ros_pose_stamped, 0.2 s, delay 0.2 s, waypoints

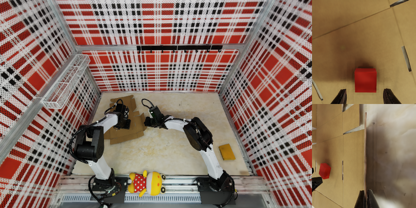R 398 117 33, 32 64 -70, 20 -77 -61, 1. L 369 265 40, 29 -3 -96, -10 -99 0, 45. Camera -108 27 882, 63 1 -77, 0 -100 -1
right_pose: {position: {x: 0.3976, y: 0.1166, z: 0.0334}, orientation: {x: -0.921, y: -0.041, z: -0.189, w: 0.339}}
right_gripper: {position: 0.0009}
left_pose: {position: {x: 0.3689, y: 0.2649, z: 0.0401}, orientation: {x: 0.988, y: -0.050, z: 0.148, w: 0.008}}
left_gripper: {position: 0.0447}

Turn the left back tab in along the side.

right_gripper: {position: 0.0000}
left_pose: {position: {x: 0.3737, y: 0.2647, z: 0.0612}, orientation: {x: 0.985, y: -0.051, z: 0.163, w: 0.008}}
left_gripper: {position: 0.0460}
